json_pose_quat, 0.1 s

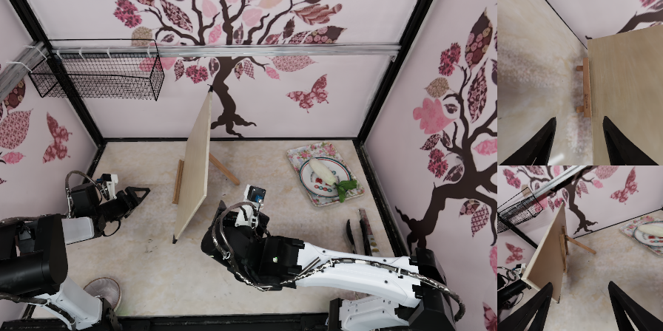R 226 -37 289, 93 13 -34, -1 -93 -37, 77. L 394 287 100, 73 -54 -43, 1 -62 78, 64. Camera -126 -52 873, 64 -2 -77, -3 -100 1
{"right": {"position": [0.226, -0.037, 0.289], "rotation": [0.156, -0.810, 0.110, -0.555], "gripper": 0.077}, "left": {"position": [0.394, 0.287, 0.100], "rotation": [0.398, 0.828, 0.174, 0.355], "gripper": 0.064}}

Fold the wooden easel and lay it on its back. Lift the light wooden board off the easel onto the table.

{"right": {"position": [0.211, -0.017, 0.308], "rotation": [0.159, -0.808, 0.118, -0.555], "gripper": 0.073}, "left": {"position": [0.398, 0.283, 0.106], "rotation": [0.453, 0.810, 0.181, 0.326], "gripper": 0.058}}
